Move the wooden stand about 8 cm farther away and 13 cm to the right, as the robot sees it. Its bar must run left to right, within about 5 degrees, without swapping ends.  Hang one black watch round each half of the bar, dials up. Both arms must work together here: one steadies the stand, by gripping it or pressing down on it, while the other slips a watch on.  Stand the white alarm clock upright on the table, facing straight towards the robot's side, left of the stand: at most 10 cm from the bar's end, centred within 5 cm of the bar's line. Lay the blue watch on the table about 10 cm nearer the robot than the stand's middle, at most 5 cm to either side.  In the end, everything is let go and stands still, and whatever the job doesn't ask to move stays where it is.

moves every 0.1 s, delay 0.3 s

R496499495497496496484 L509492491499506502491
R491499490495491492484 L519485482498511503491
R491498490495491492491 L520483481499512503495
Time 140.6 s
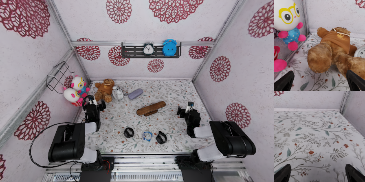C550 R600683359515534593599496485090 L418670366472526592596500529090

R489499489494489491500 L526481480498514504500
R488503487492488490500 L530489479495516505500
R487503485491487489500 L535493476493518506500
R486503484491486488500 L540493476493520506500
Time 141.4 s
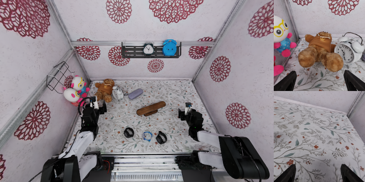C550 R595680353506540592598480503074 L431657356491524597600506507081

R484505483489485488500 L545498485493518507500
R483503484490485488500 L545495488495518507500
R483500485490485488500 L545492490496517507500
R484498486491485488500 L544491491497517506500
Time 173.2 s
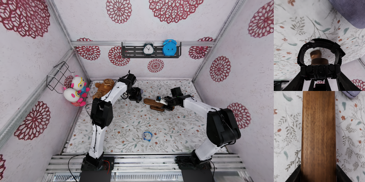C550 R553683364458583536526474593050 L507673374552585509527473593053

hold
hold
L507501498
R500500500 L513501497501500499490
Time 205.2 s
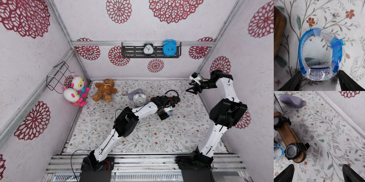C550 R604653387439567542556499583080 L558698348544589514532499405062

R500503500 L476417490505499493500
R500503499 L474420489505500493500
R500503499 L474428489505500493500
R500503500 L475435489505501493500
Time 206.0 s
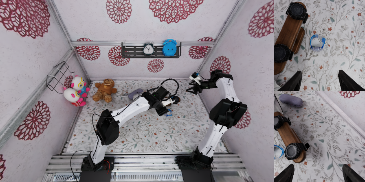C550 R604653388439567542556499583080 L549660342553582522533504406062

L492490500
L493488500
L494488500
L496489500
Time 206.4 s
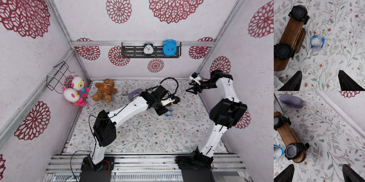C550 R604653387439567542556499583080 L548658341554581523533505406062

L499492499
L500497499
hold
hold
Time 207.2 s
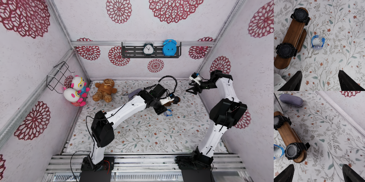C550 R604654387439567542556500583080 L546655341555580523532505405062

hold
hold
hold
hold
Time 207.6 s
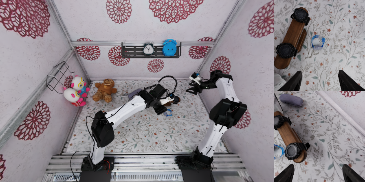C550 R604654387439567542556500583080 L546655341555580523532505405062

hold
hold
hold
hold
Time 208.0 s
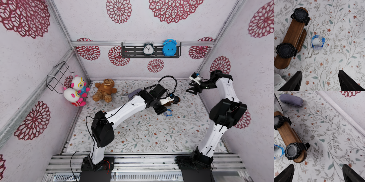C550 R604654387439567542556500583080 L546655341555580523532505405062

done
